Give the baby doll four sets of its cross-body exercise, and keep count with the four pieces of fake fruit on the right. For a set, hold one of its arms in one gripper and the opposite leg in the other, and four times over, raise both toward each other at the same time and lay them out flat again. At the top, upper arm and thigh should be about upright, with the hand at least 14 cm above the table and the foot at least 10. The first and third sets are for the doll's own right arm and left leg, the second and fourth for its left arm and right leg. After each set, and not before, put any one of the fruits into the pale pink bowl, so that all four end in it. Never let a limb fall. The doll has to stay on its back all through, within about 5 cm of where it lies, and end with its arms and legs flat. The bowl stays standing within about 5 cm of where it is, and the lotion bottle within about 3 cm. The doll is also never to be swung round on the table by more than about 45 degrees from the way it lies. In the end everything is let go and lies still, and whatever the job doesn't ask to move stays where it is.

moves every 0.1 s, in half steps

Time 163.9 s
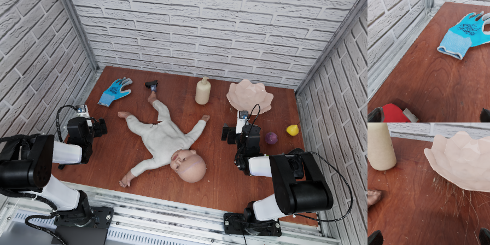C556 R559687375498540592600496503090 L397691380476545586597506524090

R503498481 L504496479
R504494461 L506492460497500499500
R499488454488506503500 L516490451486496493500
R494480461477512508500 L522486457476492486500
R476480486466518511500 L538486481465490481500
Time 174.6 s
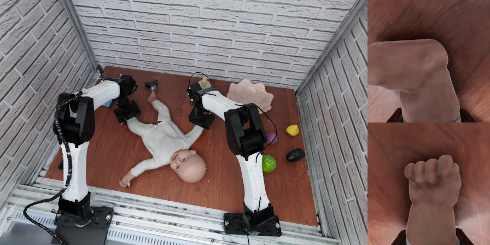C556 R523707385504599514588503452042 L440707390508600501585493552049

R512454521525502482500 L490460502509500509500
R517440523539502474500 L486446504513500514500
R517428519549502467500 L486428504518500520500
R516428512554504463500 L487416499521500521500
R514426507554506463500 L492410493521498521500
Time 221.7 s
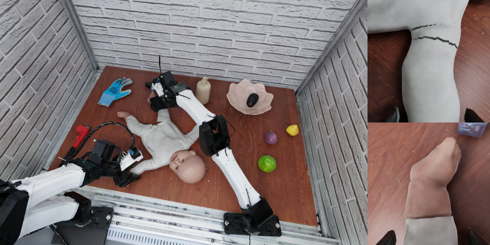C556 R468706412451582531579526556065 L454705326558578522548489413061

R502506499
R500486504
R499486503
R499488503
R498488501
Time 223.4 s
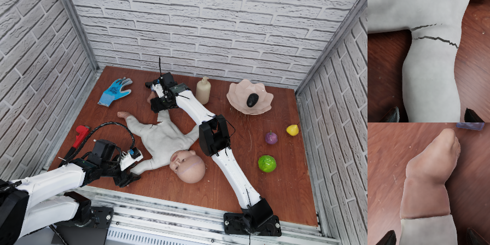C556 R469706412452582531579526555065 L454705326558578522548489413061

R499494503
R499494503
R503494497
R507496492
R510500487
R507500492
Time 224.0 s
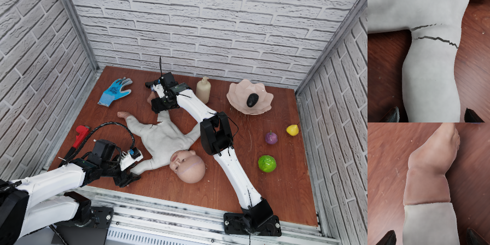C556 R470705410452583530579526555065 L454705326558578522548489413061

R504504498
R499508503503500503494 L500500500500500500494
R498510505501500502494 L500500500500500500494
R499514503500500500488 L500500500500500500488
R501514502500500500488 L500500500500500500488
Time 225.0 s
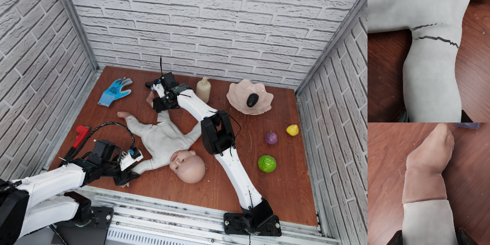C556 R470703410451581532579526555049 L454706326558578522548489413044

R498514496498498501494 L499500498500502500494
R499514498498498501494 L499500498500502500494
R499512498498498501504 L501500497499502498504
R498510496
R498510496
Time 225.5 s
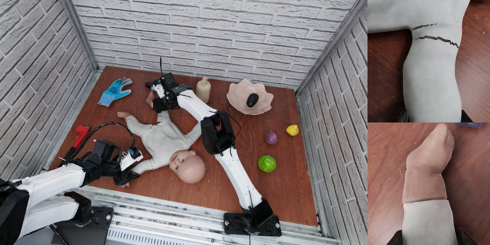C556 R470704409451581531579526556049 L454706326558578522548489413044

R498510496
R499510498
R499510498
R499510498
R499508498
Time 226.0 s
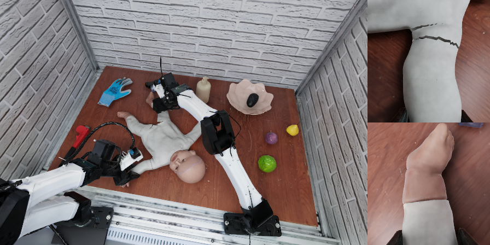C556 R470704409451581531578526556049 L454706326558578522548489413044

R499508498
R499508498
R499508498
R499508498
R499508498
R499508498
R499508498
R499508498
R499508498
R499508498
R499506498
R494488505503498501500 L494496492496500506500
R490470511508498503500 L485492487492500512500
R484452514517494508500 L479484483486498524500
R480432520525492513500 L476480480479496536500
R479412516534490518500 L478474479472494545500
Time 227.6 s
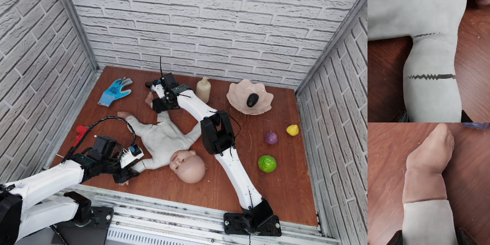C556 R469704409449580531577526559049 L454701327555582519548488413044

R480390513542488521500 L478468481469494553500
R485370507547488523500 L481464482466494557500
R489354500549488522500 L483460486467492559500
R496344491547486523500 L487456490467488559500
R499358494539490518500 L479470492477484546500
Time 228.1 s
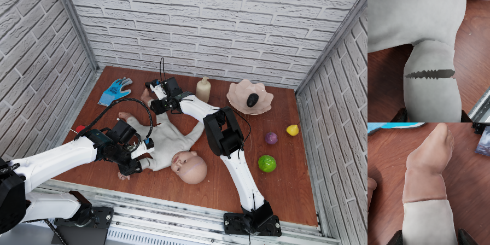C556 R466698407440569539570522568049 L458693327533594504547487413044

R503350488539490520500 L482466495478482545500
R510352478540490521500 L487464501477482547500
R517350468541490523500 L500452509475484553500
R521356460541488523500 L506454513474484553500
R526374455539488524500 L508456512475484553500
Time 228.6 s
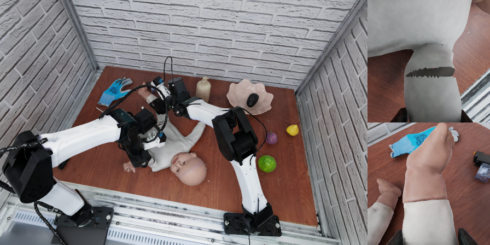C556 R468682401428552547561516577049 L463687329507599488552486416044

R529396456539488524500 L506462513475482551500
R531412456537490523500 L508464514476482550500
R529434463531492519500 L509472516480484544500
R530452469526494515500 L511478519484486538500
R521476484513500505500 L506488519494490520500
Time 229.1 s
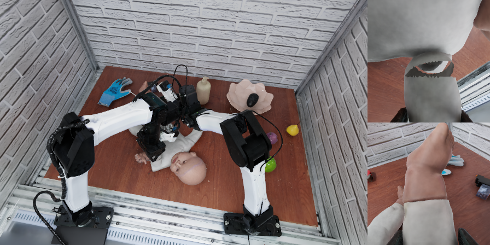C556 R471674394419532548553509584049 L470683333486596474559487420044

R520496495503504497500 L505498520503492507500
R513510510490510487500 L491504515516496491500
R507520521481514482500 L485508511521496479500
R503530536474518477500 L476512504528498470500
R501538546468524473500 L474510501529498463500
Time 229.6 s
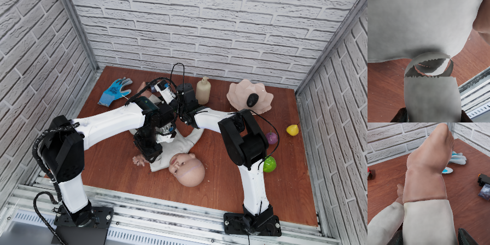C556 R469677396420538546553511584049 L467685332495598481559488420044

R504544549465526472500 L472514501530500460500
R509546549464528472500 L475518502532500459500
R514550546464528472500 L484524507533502457500
R520550544464530474500 L492526512535502456500
R526550539464530474500 L502524519536502453500
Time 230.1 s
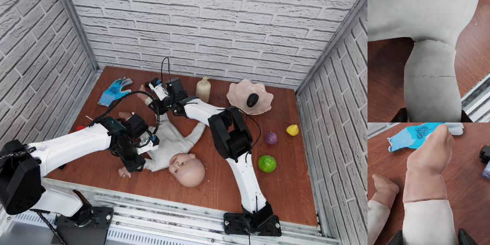C556 R465690404430558542561518577049 L457691326517598494556486418044

R529546535465530476500 L508520523537502451500
R533540529466528478500 L515516528540504447500
R536538526469528479500 L521514532540504447500
R537536523472528482500 L522512534540504447500
R538534520474528481500 L524510535539504450500
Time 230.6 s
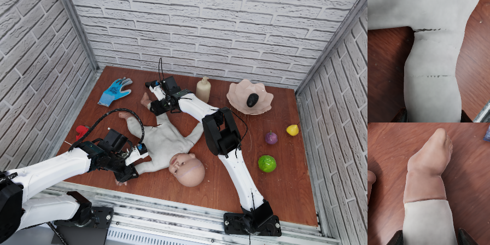C556 R466701406442575532570526566049 L453701324541591509551485416044

R535524524479526483500 L521506532537504455500
R531514526483524486500 L518502529533504461500
R520490535496520491500 L506498519522502477500
R513478544505518496500 L495502509513500494500
R508458547519514503500 L489490505501498513500
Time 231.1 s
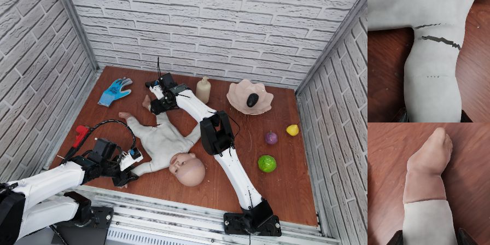C556 R467703406447581525573528562049 L453705324556581517548485413044

R502438549530510508500 L483482501493496527500
R501418546539508513500 L486464504485496540500
R497394543548504518500 L488454503479494547500
R498370536554500522500 L494448505476494550500
R499350527556498523500 L499444507476492550500
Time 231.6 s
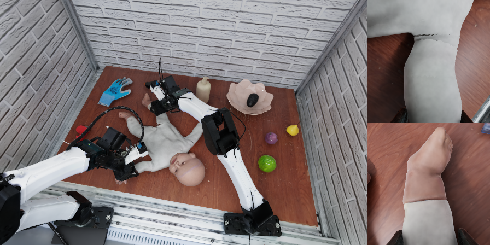C556 R467701406442575533571526565049 L454697325538592506549485414044

R504338514557494525500 L504444509476490550500
R504352514546496519500 L500462504484490538500
R507342501545494517500 L501462506484488538500
R510344489546492519500 L504462509481486541500
R518342477549492522500 L514452516477486547500
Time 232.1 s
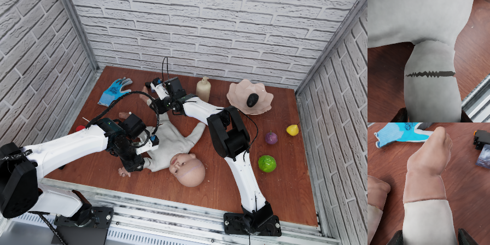C556 R467691405434562542566522572049 L458690327519598495552486415044

R524350465547490523500 L517452519477486547500
R528370459545488522500 L516456517477484547500
R530394460544490520500 L512464517476482548500
R531410462541490519500 L511466515476482548500
R532432468535492515500 L512472517479484542500
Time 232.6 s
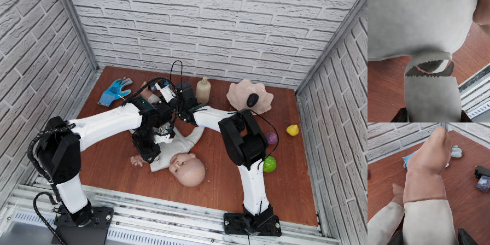C556 R471676396421539548557514581049 L468684332492597479557487419044

R530452474532494512500 L513478518485486535500
R525474487519500503500 L509488520496490520500
R521494497508506494500 L507496521505494506500
R515508513495512485500 L496502515516496491500
R511518524487514480500 L489506514521498479500
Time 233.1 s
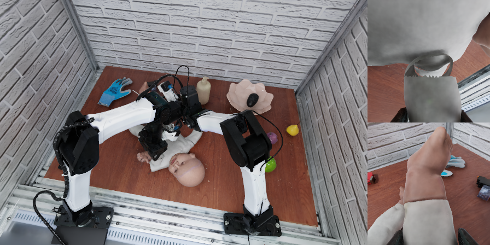C556 R472674394418531548553511584049 L471684334485596474560488421044

R504528538477518473500 L478508505527498468500
R502536549472522471500 L472506501529500461500
R505542550469526470500 L469512499530500460500
R509542551469528470500 L471518500530500460500
R515546548469528470500 L477526504530500460500
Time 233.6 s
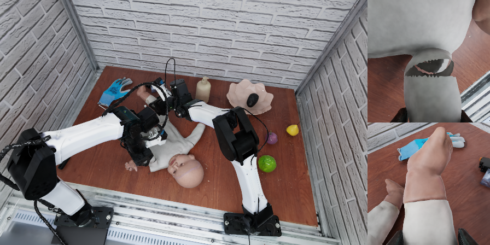C556 R467683400425548544558517580049 L463686330508599489556487419044

R519546546470528472500 L483530506532500459500
R524542544471528474500 L486536508532500459500
R526536543472528475500 L491540510533502457500
R528528538472528477500 L507536521537502451500
R530520537478526479500 L520522530540504447500
